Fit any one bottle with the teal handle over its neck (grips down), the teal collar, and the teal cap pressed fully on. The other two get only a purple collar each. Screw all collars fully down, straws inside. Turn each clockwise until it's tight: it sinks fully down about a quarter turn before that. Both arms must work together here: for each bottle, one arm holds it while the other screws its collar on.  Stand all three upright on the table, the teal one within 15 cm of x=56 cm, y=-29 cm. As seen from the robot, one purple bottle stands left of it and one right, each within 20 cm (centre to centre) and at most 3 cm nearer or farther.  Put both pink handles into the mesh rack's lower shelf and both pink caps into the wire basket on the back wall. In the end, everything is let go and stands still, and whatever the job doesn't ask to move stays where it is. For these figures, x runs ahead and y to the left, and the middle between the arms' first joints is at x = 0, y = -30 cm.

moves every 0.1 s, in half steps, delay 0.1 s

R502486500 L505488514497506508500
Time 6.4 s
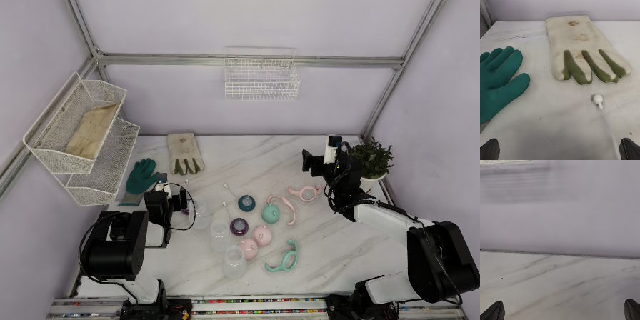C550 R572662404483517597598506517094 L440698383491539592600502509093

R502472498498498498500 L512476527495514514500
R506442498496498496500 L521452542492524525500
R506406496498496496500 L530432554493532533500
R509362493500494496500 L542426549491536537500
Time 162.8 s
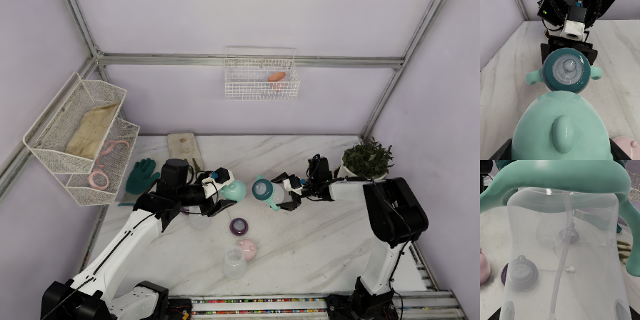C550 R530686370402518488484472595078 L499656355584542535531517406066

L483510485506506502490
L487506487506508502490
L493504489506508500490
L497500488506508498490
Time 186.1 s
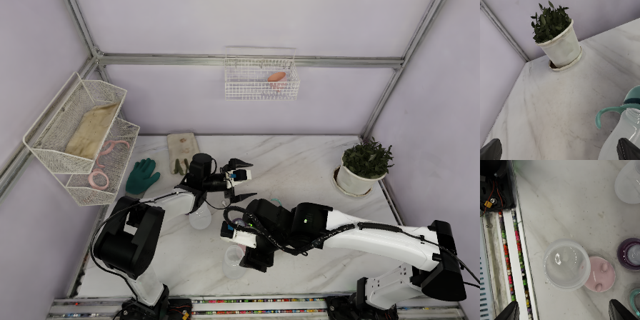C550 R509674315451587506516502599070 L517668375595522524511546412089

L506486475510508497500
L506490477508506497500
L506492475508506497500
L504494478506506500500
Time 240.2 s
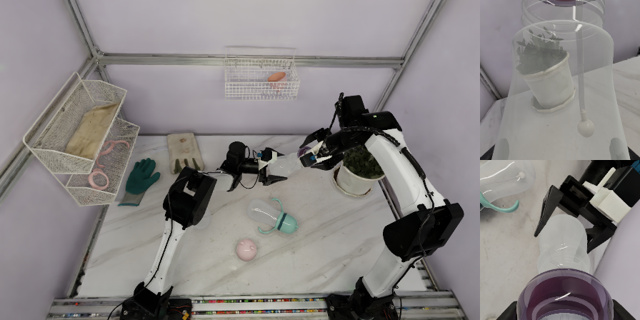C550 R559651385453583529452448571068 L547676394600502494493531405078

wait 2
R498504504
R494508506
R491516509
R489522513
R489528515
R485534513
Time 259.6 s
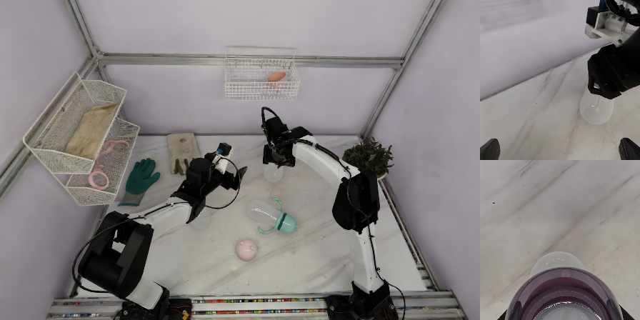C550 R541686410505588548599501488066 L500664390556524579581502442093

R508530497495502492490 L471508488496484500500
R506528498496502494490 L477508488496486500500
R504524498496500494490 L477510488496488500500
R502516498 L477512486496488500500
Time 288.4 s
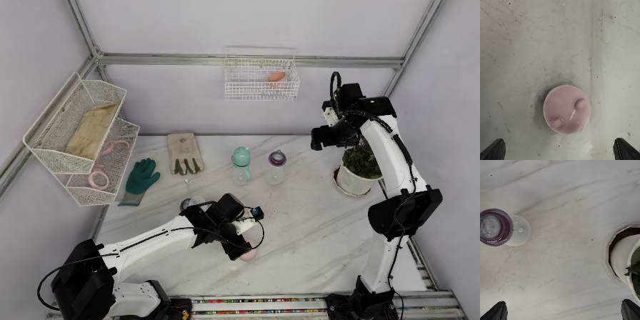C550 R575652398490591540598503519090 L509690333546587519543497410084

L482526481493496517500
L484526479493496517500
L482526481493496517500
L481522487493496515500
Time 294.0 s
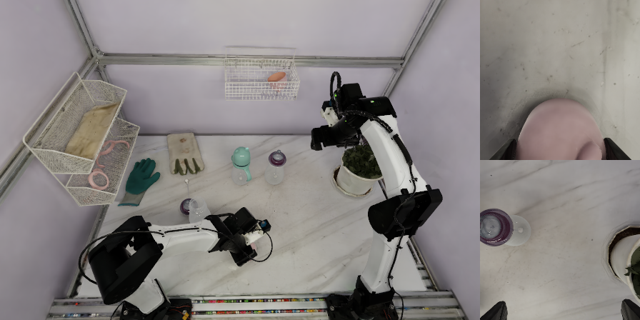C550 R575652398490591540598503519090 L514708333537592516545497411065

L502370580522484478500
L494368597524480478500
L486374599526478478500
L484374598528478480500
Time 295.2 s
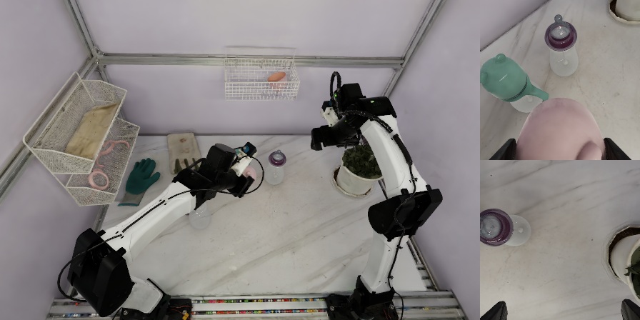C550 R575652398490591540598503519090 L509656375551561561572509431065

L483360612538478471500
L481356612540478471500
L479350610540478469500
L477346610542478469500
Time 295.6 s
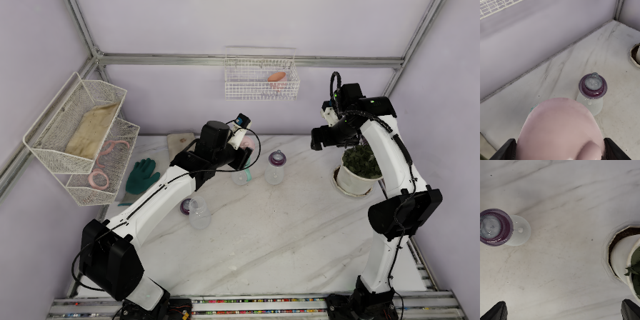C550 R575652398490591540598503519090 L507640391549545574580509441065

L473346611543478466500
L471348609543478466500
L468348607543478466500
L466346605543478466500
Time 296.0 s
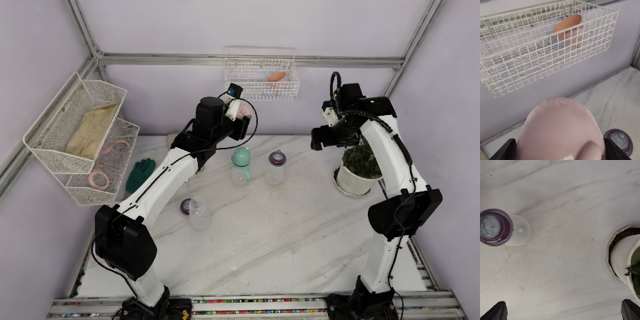C550 R575652398490591540598503519090 L504622408546525585587507451065

L466344601544478468500
L464346599544478468500
L463358591540478471500
L465372583536480473500
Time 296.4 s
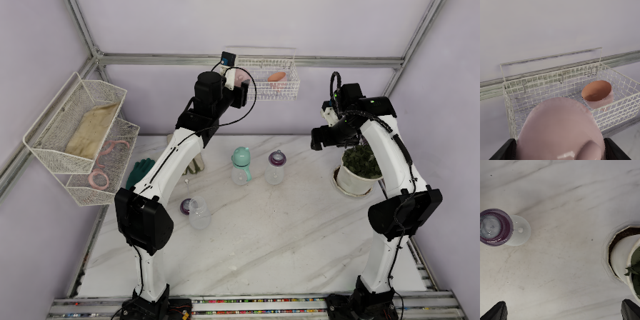C550 R575652398490591540598503519090 L502602425539502592592503461065

L467412567524484478500
L472452552515486485500
L479506540500490494500
L489538537490494499500
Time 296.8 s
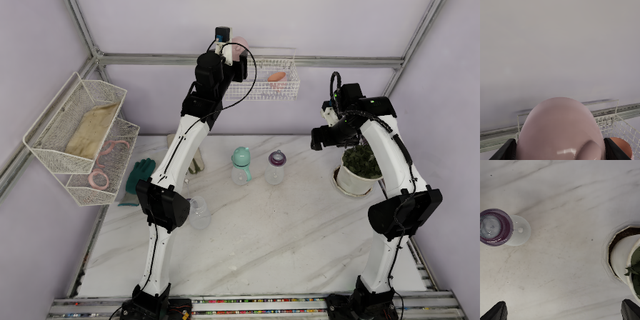C550 R575652398490591540598503519090 L500588436531484594595497468065

L493554535486496503500
L493552533488496503500
L490548529490496503500
L490542527490496503500
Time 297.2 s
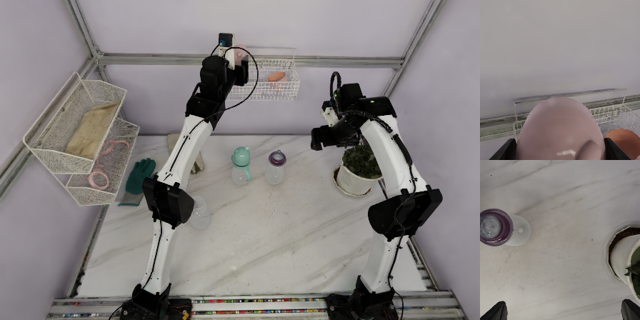C550 R575652398490591540598503519090 L501596440531491595595497469065

L492546529490496503500
L493552533490496503500
L492550529490498503500
L490542525492498503500
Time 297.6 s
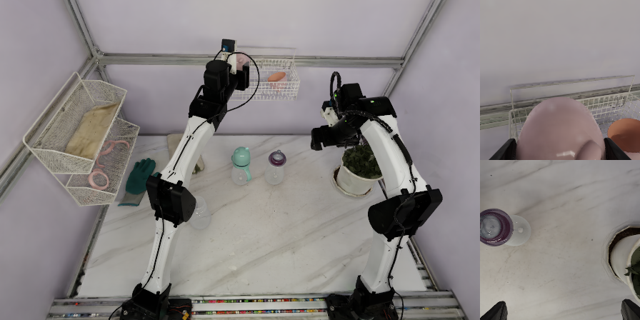C550 R575652398490591540598503519090 L502604444530496595595497469065

L490536521492498503500
L490538523492498503500
L490536521494498502500
L489530519496498500500
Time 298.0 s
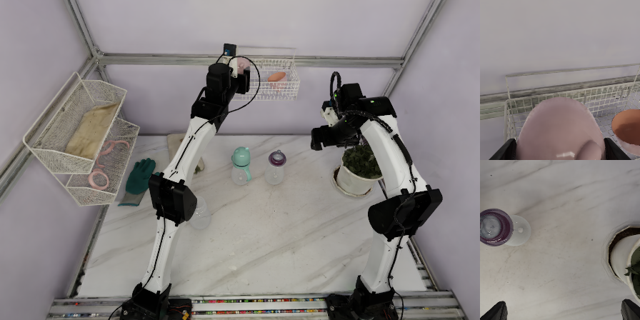C550 R575652398490591540598503519090 L503609446530501595595497470065

L487518515498498500500
L487512513
L487510513500496500500
L487516515
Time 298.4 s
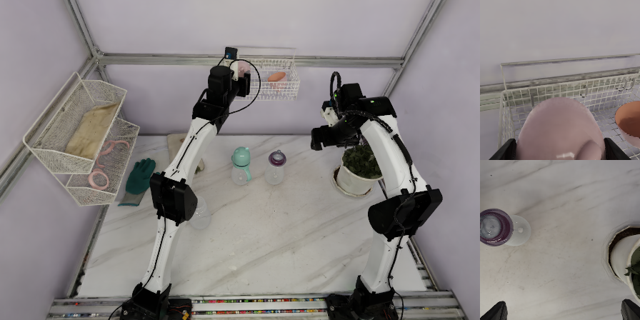C550 R575652398490591540598503519090 L503612447530503595595497470065

L487522517496498500500
L489524517
L489524517
L489524517
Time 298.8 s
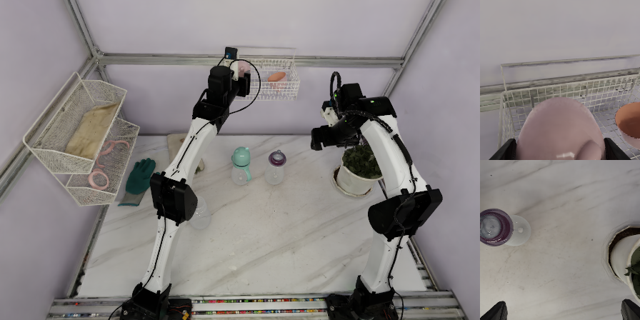C550 R575652398490591540598503519090 L503612447530502595595497470065

L489524517
L489524517
L489524517
L489524515
L491526513494498502500
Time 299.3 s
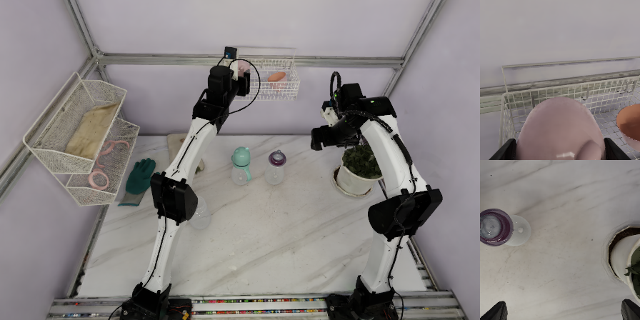C550 R575652398490591540598503519090 L503612448530501595595497470065

L493526511494498502500
L497524508494498502500
L504520502494500502500
L508514499
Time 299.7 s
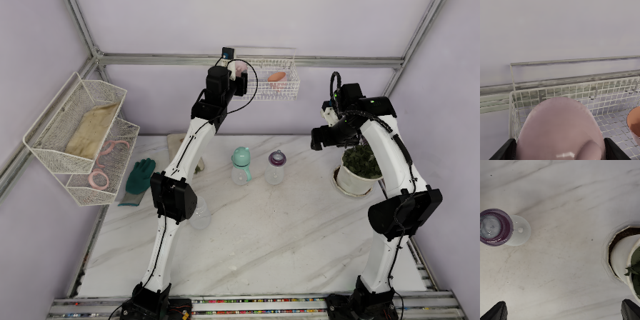C550 R575652398490591540598503519090 L500613449528502596596497472065

L508514499
L508514499
L508514499
L508514499
L506514500
L504514500
L502514500
L502514502
L500514502
L500506502
L500498502
L502498502496500500514
L502498500498500500511
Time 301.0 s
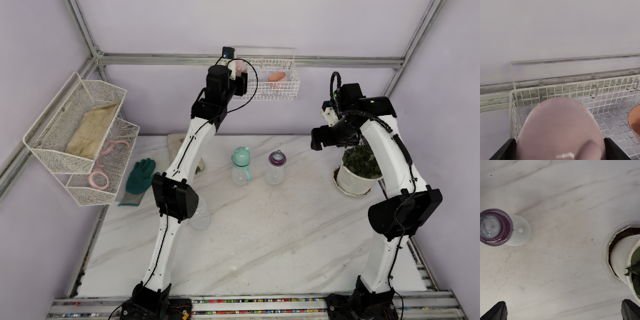C550 R575652398490591540598503519090 L500613449528504596596497472067

L502498498500500500506
L502496498
L502496500
L502494500
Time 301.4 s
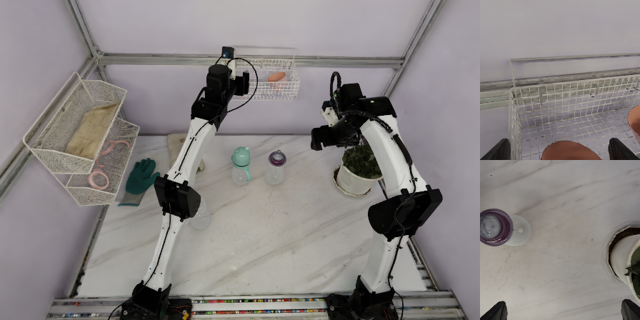C550 R575652398490591540598503519090 L500614449528505596596495472076

L502494500
L502496500
L502496500
L500494500
L500496498
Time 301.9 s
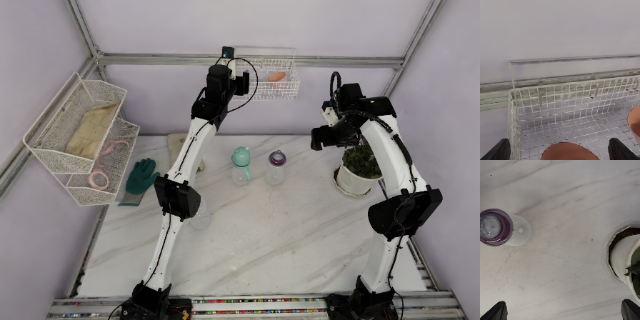C550 R575652398490591540598503519090 L501613450528504596596496472076

L500498496
L500498496
L500498496
L500498496
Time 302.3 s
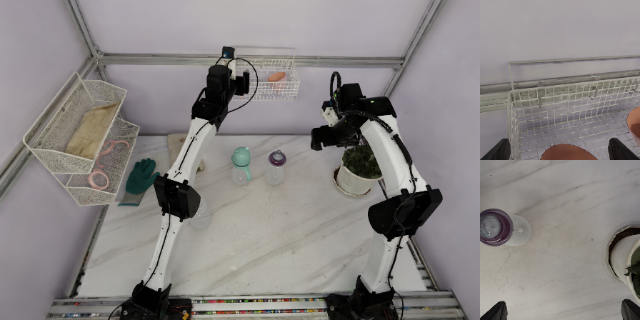C550 R575652398490591540598503519090 L501613450528503596596496472076

L500498496
L500498496
R490506495506492502500 L495474486504500500500
R477510490512486503500 L492452477508500499500
R460516481521480506500 L487424465514500497500
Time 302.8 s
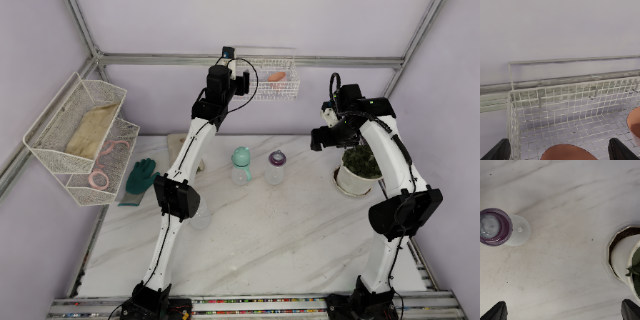C550 R575654397490592539598502519090 L501613450528503596596496472076

R444502482533472511500 L484396455520500494500
R445490492537474513500 L482384453523500492500
R442490499541472517500 L479356441531500487500
R455484512533480513500 L479356443533500487500
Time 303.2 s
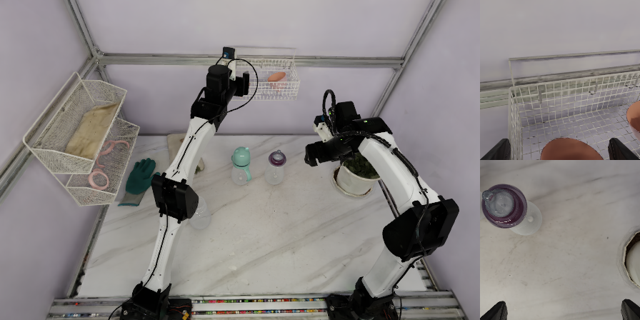C550 R570661391484589543595503530090 L500614448528506596596498472076

R467482513525484510500 L480356445533500485500
R478472522519490507500 L482354451535500483500
R487478513514494505500 L482356455537500483500
R490482505510496503500 L482358455537500483500
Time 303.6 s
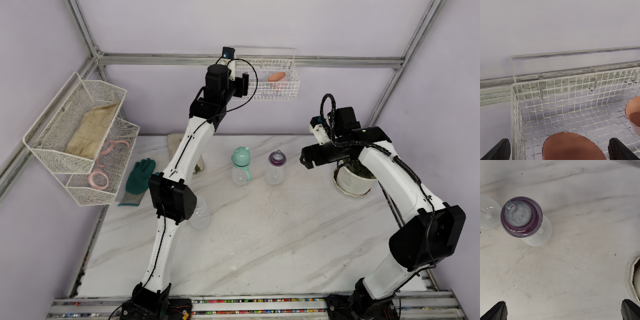C550 R566661392478584549593504535090 L500614447528508596596498472076

R490484503508496503500 L482358455537500483500
R492486501506496504500 L485362457535500483500
R475502488513486507500 L482356453537500483500
R470514482515484507500 L485386461531500485500
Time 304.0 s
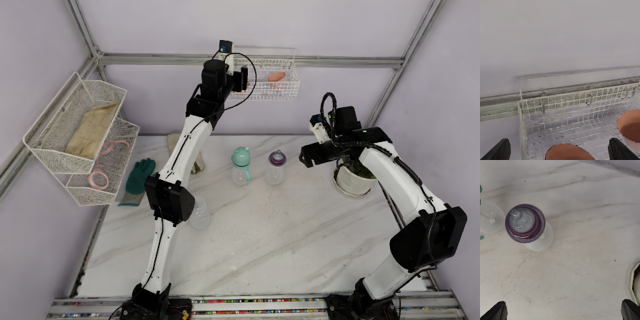C550 R565659393476582552593504537090 L499603443529499596596498471076

R452528472521474508500 L485424457519502492500
R436524479531470514500 L484458453508502497500
R432522481535468515500 L482508447494502502500
R435514487537468515500 L482534445486504505500
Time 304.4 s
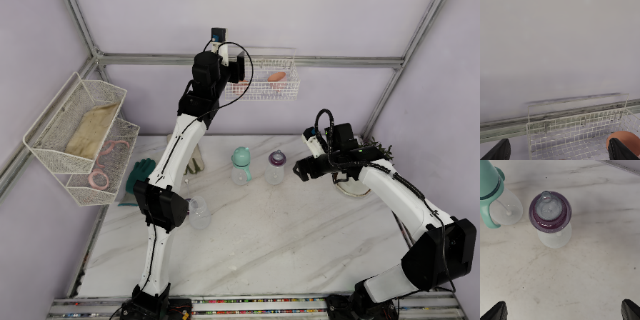C550 R559667385466577554587504549090 L496590434528490595596497471076

R444500499537472515500 L484550451483504507500
R448496500535476515500 L486556455483506507500
R450496496533476513500 L487570457479506510500
R449500492531476514500 L485582457475506510500
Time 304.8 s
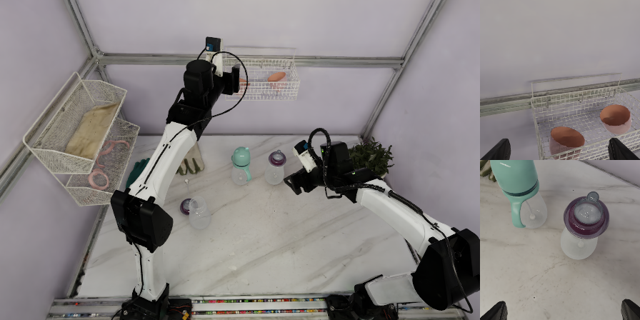C550 R551671381453567558579502562090 L493595424530500595595497470076

R461496495525482512500 L485568469479506510500
R461498495525482512500 L483570467477506510500
R461498491527480512500 L479578464473504512500
R457504483529478512500 L474594456469504515500
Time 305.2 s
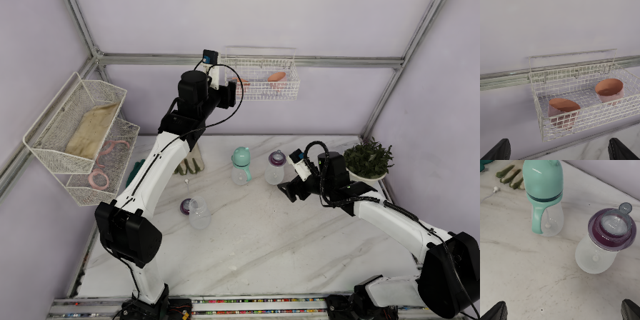C550 R545674379444558559572498570090 L491603415533510594594498467076

R463500487523482510500 L479580466473504512500
R463496489525482512500 L479580464473504512495
R461496489527482512500 L479584462471506512495
R458504481527478512500 L476600452467506515500
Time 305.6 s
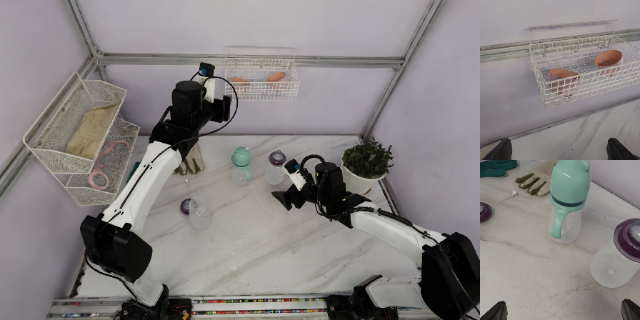C550 R540677375436550558564494576090 L488610407534521592594498466072

R465500487523482510500 L479586464471506512500
R463498489525482512500 L479584462471506512500
R461504487525480512500 L479586458471506512500
R456518479525478512500 L476600448467506515500
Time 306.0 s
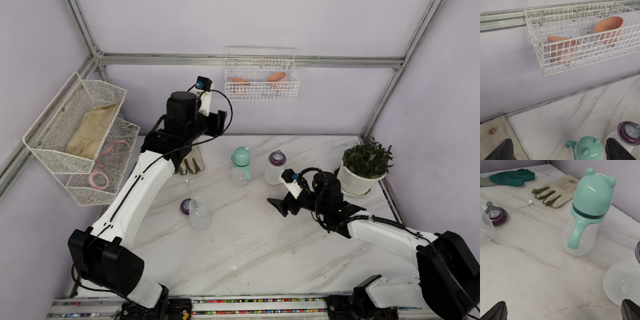C550 R534679371428540556556488582090 L485619399535533588593499464071

R465516485519482509500 L481584457471504512500
R465508487521482510500 L481582459473504512500
R463502485525482512500 L479588458471504512500
R460512477527478512500 L474602448467506513500
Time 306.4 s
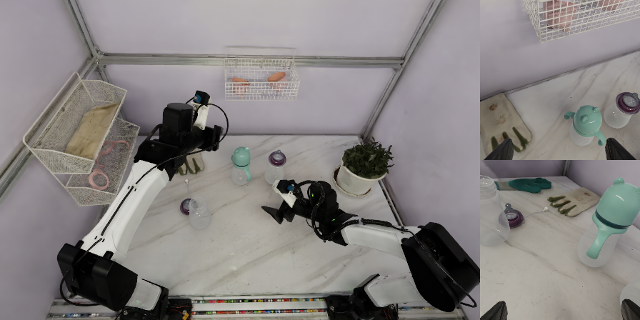C550 R529682367421533551548483586090 L482627391535544583592499462071

R468514480521482510500 L479586458471504512500
R473506486519484511500 L478584456471504512500
R475496488521486510500 L480586453471506512500
R472502482519486511500 L475598444467506513500
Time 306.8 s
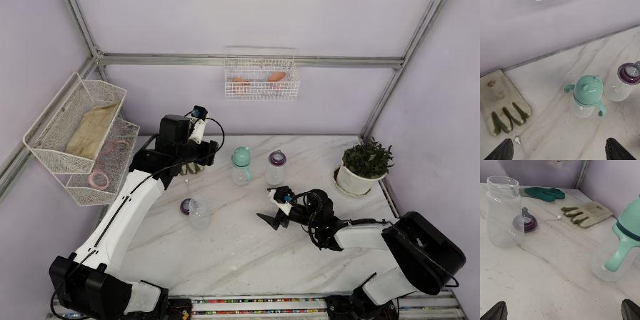C550 R524686363415525546541476588090 L479636383533555577592500460071

R479506484515488507500 L478584456471504510500
R487504491508494505500 L480584453469504513500
R496498500506498504500 L480586449469506513500
L475598440465506513500
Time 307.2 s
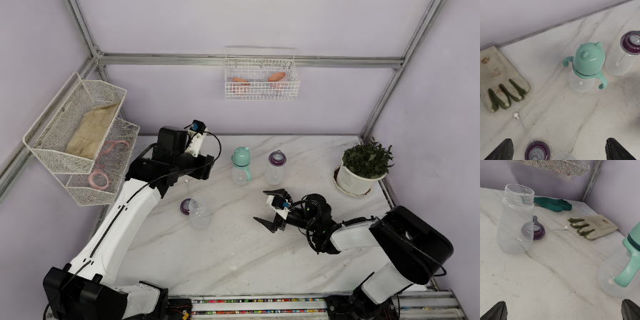C550 R521686361411519542536471589090 L476645376532564569591500459071

R500510502 L478584450469504511500
R500514502 L478582448469506511500
R500514502 L480580447471506512500
R500510502 L477584444469506513500
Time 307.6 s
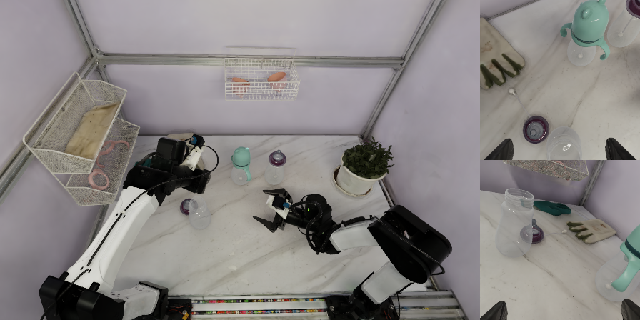C550 R521685361411518542536470588090 L473654368530573561590499457071

R500504502 L480576447471504510500
L483560463477504508500
L485554467478502506500
L487550469478502506500
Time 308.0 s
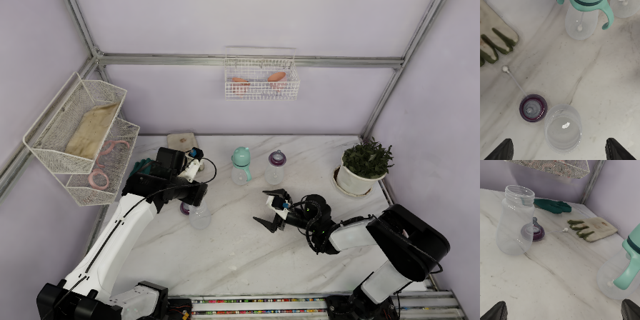C550 R521686361411518542536471589090 L471661361528580554589500455071

L487548469478502506500
L488546471480502506500
L490544475482502503500
L490544475482502503500
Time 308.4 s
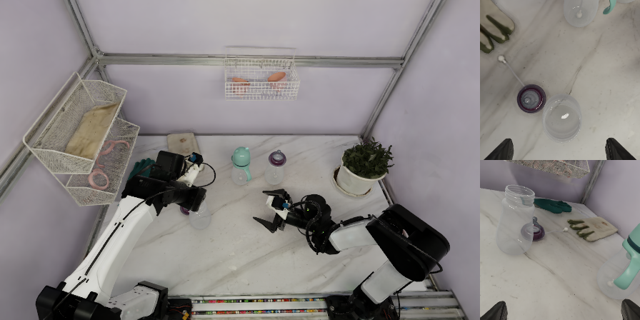C550 R521686361411518542536471589090 L470664358526582550589499454071

L490540477482502503500
L490540477482502503500
L490538479482502503500
L493534483484502503500
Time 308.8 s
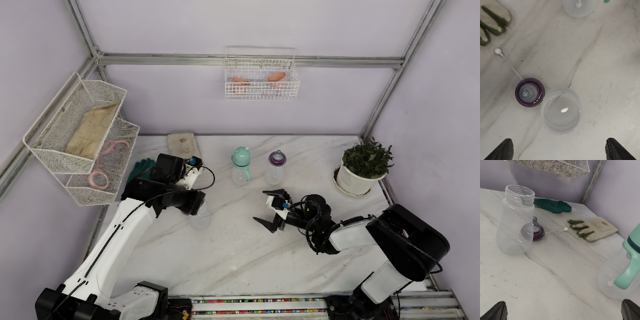C550 R521686361411518542536471589090 L469666356526584548589499454071

L495532486486500503500
L495530488488500501500
L495528488488500501500
L495528490488500501500
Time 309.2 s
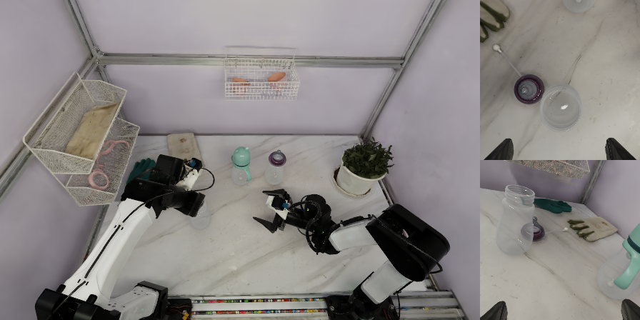C550 R521686361411518542536471589090 L469667355526585546588499453071

L495522492490500501500
L498518496492500501500
L500514498494500500500
L500508498
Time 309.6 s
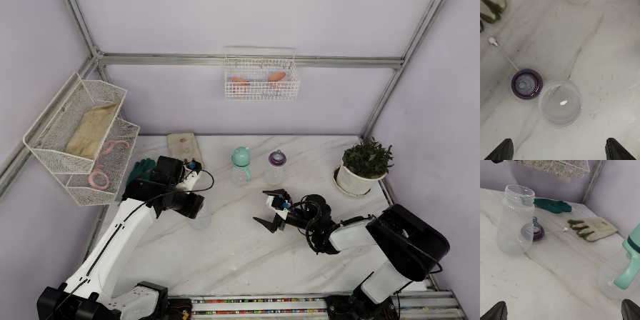C550 R521686361411518542536471589090 L468670354525587543589498454071

hold
hold
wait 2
L505512508
L507526517
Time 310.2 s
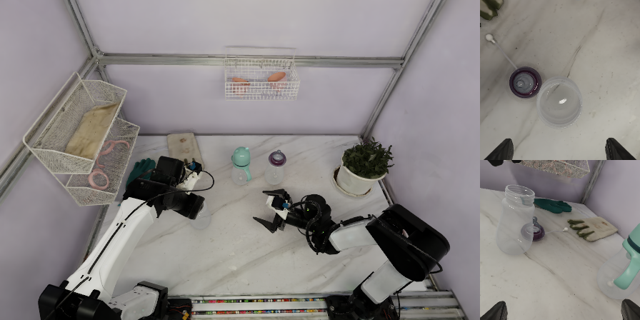C550 R521686361411518542536471589090 L468671354525587542588497454071

L512536525
L515534533
L517524535508500499500
L515512533510500499500
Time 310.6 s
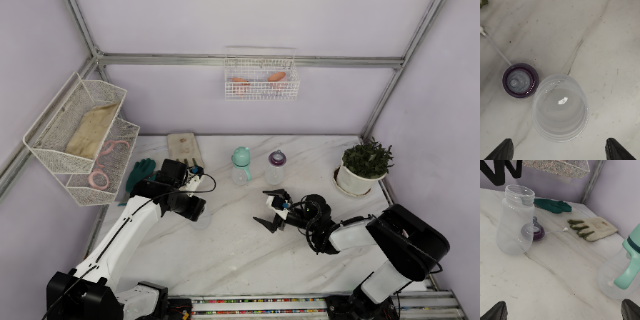C550 R521686361411518542536471589090 L469678355524589539589496454071

L514508529510500499500
L514508525508500499500
L512508523508498499500
L512510523506498500500
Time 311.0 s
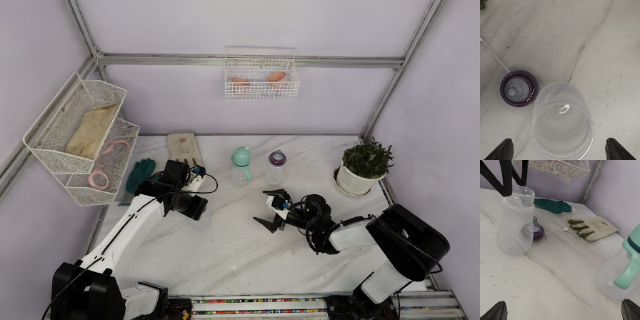C550 R521686361411518542536471589090 L470681358525588539588496453071

L510504519506498500500
L510504519506498500500
L509506517506498500500
L509504515506498500500
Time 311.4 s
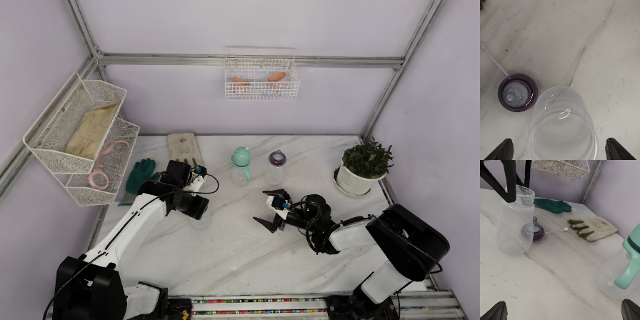C550 R521686361411518542536471589090 L470682359525588540588496453071

L509500513506498500500
L507496511506498500495
L507494511506498500495
L507496509506498502490
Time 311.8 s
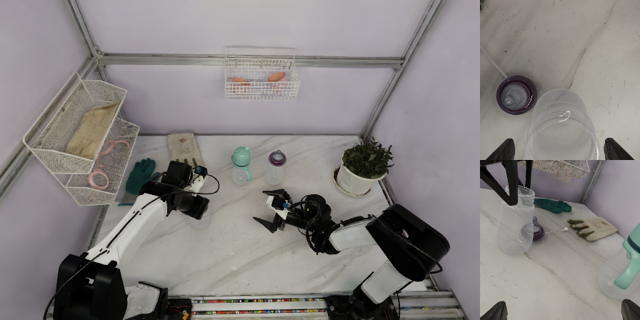C550 R521686361411518542536471589090 L471683360525588540588496453068

L507496509506498502490
L505496508504498500490
L500496506502498500490
L498498504502498500490
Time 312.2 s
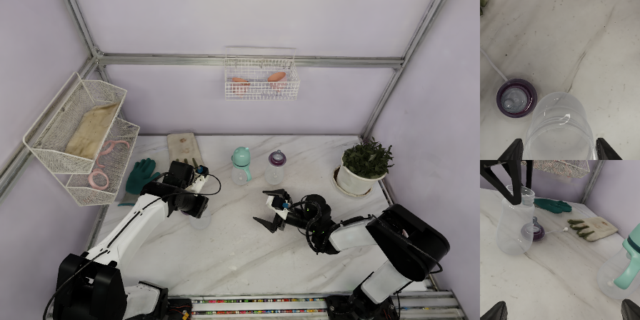C550 R521686361411518542536471589090 L472683360525587542588497453053

L498498504500500500490
L500498502500500500490
L500498502500500500495
L500498502500500500495
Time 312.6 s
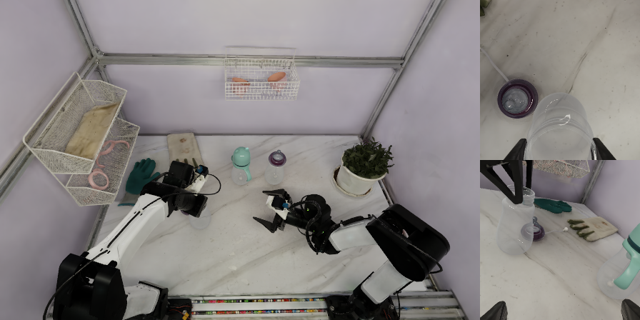C550 R521686361411518542536471589090 L472683361525587542589497454048

L500498502500500500495
L500498502500500500505
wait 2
L500482502
L500464500
L506438500502502498500
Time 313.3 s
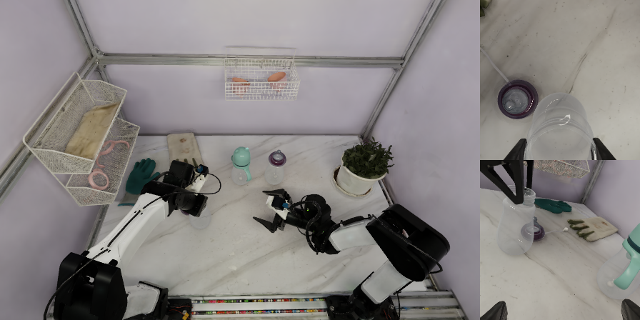C550 R521686361411518542536471589090 L472682361525587542589497454048

L510420497502502494500
L532436495503506482500
L556460492502508472500
L577486488501512460500
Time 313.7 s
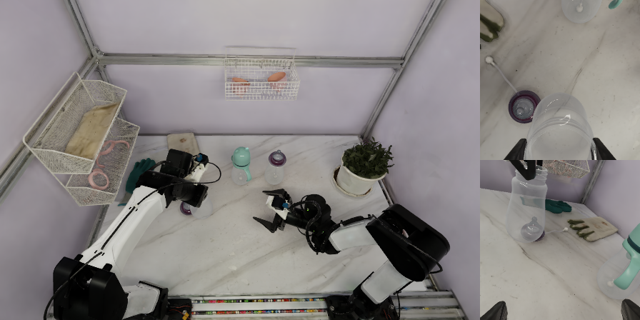C550 R521686361411518542536471589090 L474672364528585545588495453048

L592488495504514452500
L596488500508516447500
L593482507512514447500
L575478508513512457500
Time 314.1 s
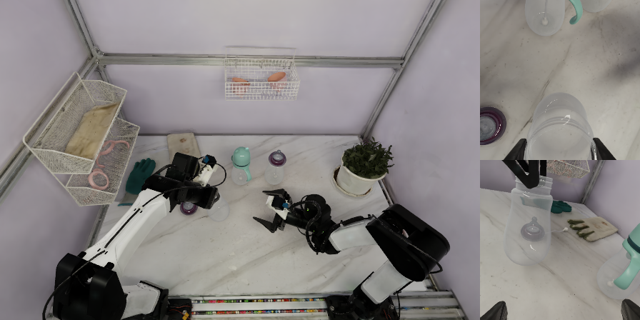C550 R521686361411518542536471589090 L485673363546578542583479449048

L565474509513512459500
L559474509511510463500
L555480506511510465500
L550484504508510469500
